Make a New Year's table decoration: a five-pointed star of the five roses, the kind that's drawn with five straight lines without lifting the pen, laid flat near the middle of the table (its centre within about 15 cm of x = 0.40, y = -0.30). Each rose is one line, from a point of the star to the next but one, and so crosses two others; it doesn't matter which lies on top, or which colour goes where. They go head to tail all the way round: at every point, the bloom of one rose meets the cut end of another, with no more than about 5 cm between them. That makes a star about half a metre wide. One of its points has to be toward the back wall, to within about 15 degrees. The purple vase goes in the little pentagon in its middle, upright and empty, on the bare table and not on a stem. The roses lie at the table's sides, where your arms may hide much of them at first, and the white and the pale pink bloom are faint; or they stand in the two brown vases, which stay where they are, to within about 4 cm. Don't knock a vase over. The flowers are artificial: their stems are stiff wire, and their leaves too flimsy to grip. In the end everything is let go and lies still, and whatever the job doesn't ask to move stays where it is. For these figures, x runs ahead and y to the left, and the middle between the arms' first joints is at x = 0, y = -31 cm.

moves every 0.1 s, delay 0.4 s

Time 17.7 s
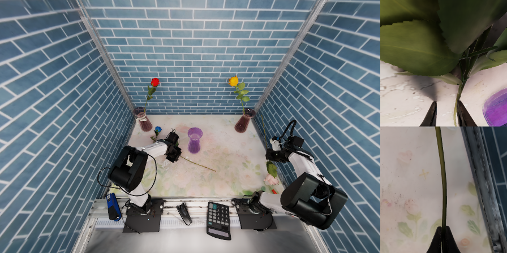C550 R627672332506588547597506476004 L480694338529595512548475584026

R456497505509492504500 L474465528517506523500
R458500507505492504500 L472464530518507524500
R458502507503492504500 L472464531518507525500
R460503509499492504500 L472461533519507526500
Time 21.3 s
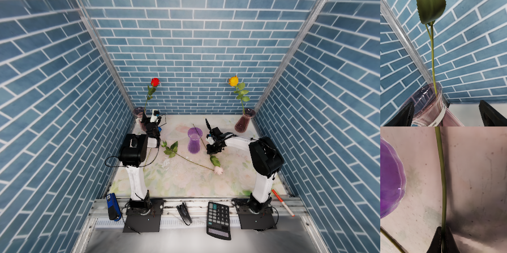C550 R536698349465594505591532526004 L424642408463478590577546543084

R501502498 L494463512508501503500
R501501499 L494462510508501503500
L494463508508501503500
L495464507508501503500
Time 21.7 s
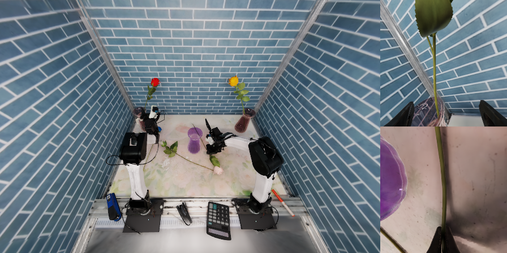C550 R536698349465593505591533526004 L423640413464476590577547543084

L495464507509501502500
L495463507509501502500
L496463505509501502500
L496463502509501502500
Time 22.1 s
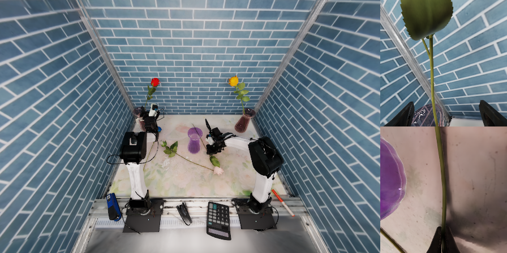C550 R536698349465594505591533526004 L421639416464477590577547543084

L497463500509501502500
L497464499509501502500
L497463499510501502500
L497462498510501502500
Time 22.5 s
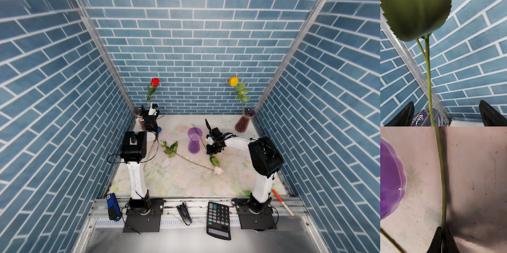C550 R536698349465594505591533526004 L421639418464477591577547542084

L498466498509501502500
L499474496507501502500
L501479496506500502500
L501482496505500501500
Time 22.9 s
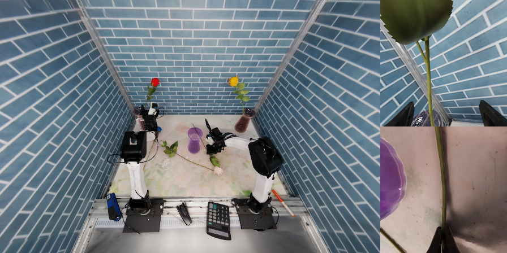C550 R536698349465594505591533526004 L420637419465476590577547543084

L501485496504500501500
L500488497
L500491497
L500493498
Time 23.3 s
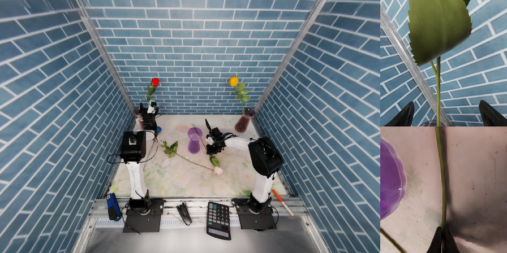C550 R536698349465594505591533526004 L420633419466472590577546544084

L500495498
hold
L500502500
L500504501
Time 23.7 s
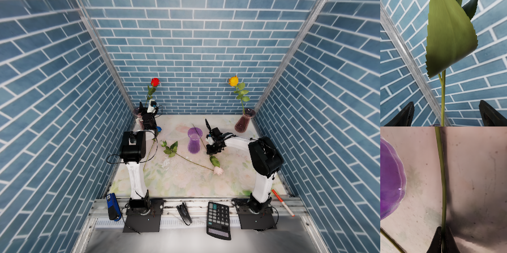C550 R536698349465594505591533526004 L420631419466469589577546545084

L500504501
L500503501
L500503501
L500503501
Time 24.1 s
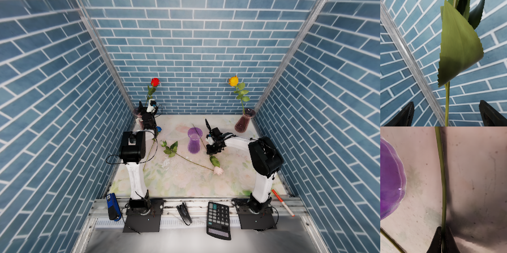C550 R536698349465594505591533526004 L420629418466468589577545546084

L500503501
L500503501
L500503501
R500500499500499500514 L498502506499500499484
R500500500500499500514 L497500511499500499484
R501501500500500499517 L497500510499500499460
R503503500501500498508 L497507508498500500460
R504503500 L497517507496500500460
R505504500501500497500 L497519506495500499472
R505504500501500497500 L498518506496500499484
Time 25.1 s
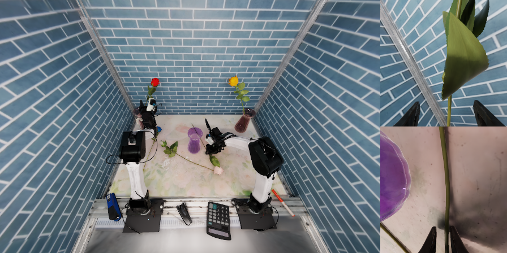C550 R535698348463593504590535526021 L420625419466466588577544547054

R505504500501500497500 L498518506496500499500
R505504500 L499517506496500499500
R504503500 L499517506496500499500
R505504500 L499517505496500499500
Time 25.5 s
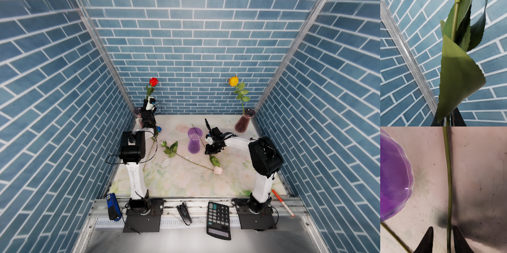C550 R534698348462593504590535527025 L420625419466466588576544547004

R507493501 L498517504496500499500
R510482502 L498516503496500499500
R511470502 L497515503496499499500
R511457503 L497515502496499499500
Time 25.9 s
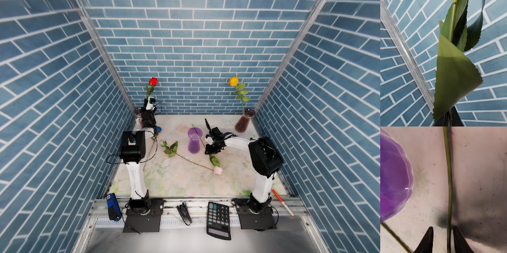C550 R534698348462593504590535527025 L420625420466465588577544547004

R508447512506502501500 L497514502496499499500
R506441520511502501500 L497514502496499499500
R510443527516504498500 L497514502496499499500
R515448530519505496500 L496513502496498499500
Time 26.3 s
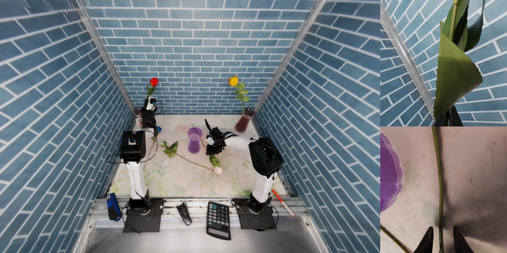C550 R539697347470595500592529525025 L420625420468465588577544546004

R514456527517505497500 L497513502496499499500
R517453531520505495500 L499502502497499498500
R519449537523506494500 L502491502498499498500
R521442541526506493500 L502470495504501495500
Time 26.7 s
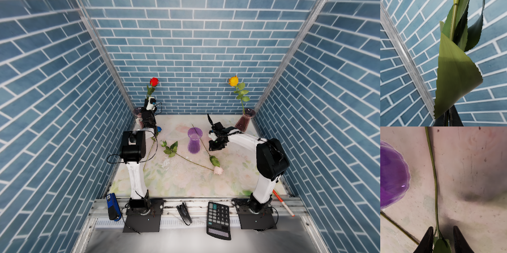C550 R543685352476596510594521525025 L420625420468464588577544546004

R523436544529507492500 L501450487510502493500
R524433546530507492500 L499432471517504491500
R515445536524505496500 L499434471517503492500
R515443538525505496500 L499417459524505492500
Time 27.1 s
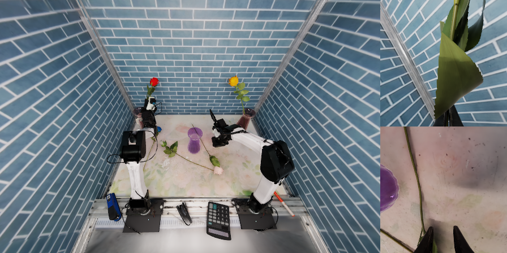C550 R550679359488596524597507522025 L420625421468466588577544545004

R508453529520503499540 L504420464524505495500
R503457525518502502540 L507422468523505497500
R498461519515501505539 L510425472522504500500
R495464517513500506519 L512426474521504501500
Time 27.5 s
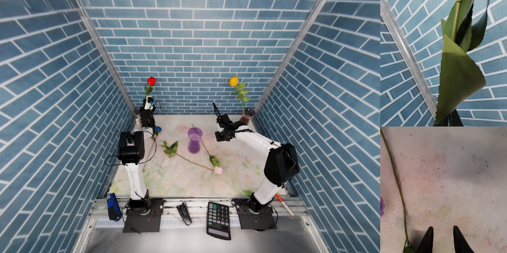C550 R558670367501592540598492518025 L417624419465469588581538545004

R494465516513500507510 L512426474521504502500
R493465515513500507500 L512426474521504502500
R493468513511500506500 L511429475520503503500
R503465520514502501500 L512416469520502502500
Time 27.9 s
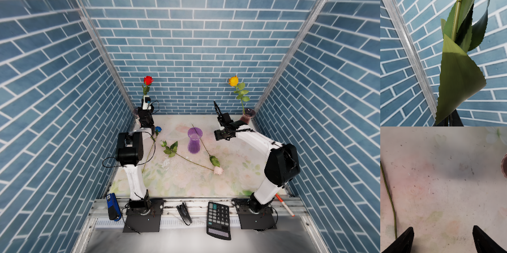C550 R560668369505590544598486516083 L416623417464469588582534546004

R505479516509502499500 L509430474517502502500
R515480520511504493500 L511427473515502501500
R522476524514505489500 L512428480510502501500
R527468531518506486500 L515424484506502501500
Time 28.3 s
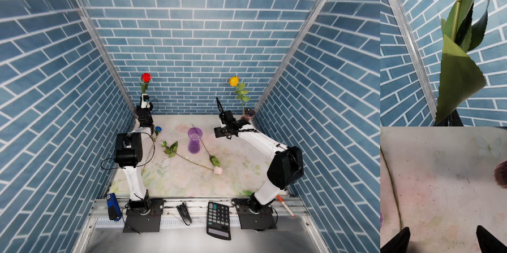C550 R559658373501584554598489514084 L416612414464462585583529548004

R531462535521507485500 L516417485504501501500
R532460537522508484500 L516418485
R532459537522508483500 L514426484
R531458537523508483500 L512436485
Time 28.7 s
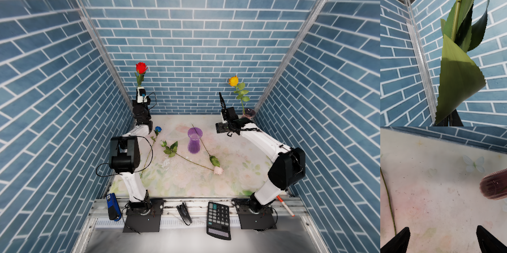C550 R564651380509576564598481509084 L419592408466453581584524549004

R529460536522507483500 L510456481496498501500
R527464534520507484500 L508470476496498502500
R521475528515506487500 L506484479496498502500
R519477528514506487500 L505488476497497502500
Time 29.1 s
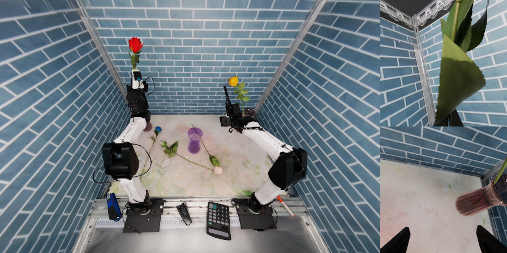C550 R573638390524558578594466497084 L424565402467448579585520549004

R519477529514505487500 L506493476497497502500
R516481526513504489500 L506498481496498502500
R518486531511504491500 L504498489497498502500
R518491535509503492500 L501500496498498502500
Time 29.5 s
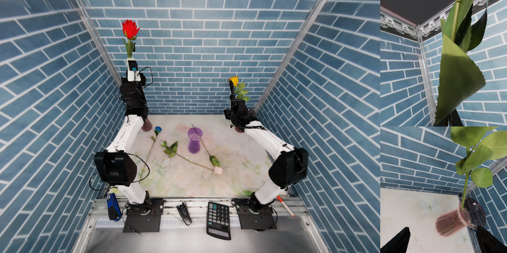C550 R581627398535538585588455484084 L426554394467449579585520549004

R517501539506502494500 L501504501498498502500
R514509537503501496500 L501505503498498503500
R509513532 L501504503498498503500
R503512523 L501503502499498503500
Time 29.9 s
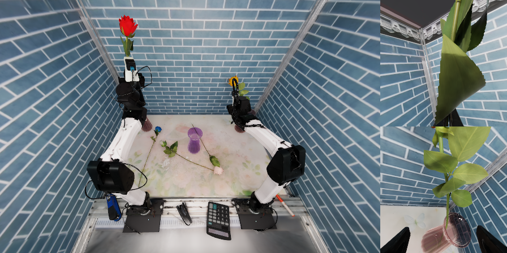C550 R587619406541524588583449475084 L428552388466450580585521549004

R500512520 L501502502
R500513519 L501502502
R501514520
R501517519
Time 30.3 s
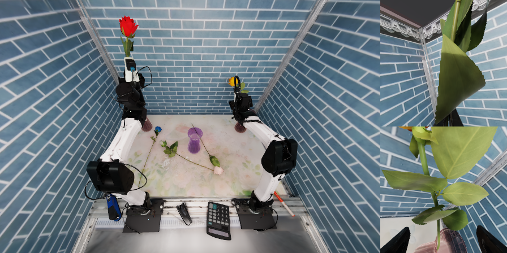C550 R593620414545520587580447471084 L428553388466451580584522549004

R500517516
R500516516
R499515516 L501501502
R500516516 L501502502
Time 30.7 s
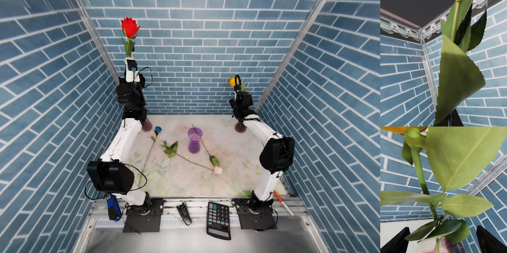C550 R594619417545520587580447471084 L428553388466451580583524550004

R499517514 L500503502
R498518511 L500503503
R497518509 L500503503
R497517508 L500502502
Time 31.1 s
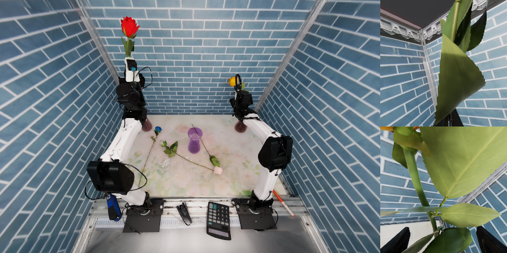C550 R595619420544519588580447471084 L428553388466450580583524550004

R497517508 L500502502
R497515507
R498509505
R499501502
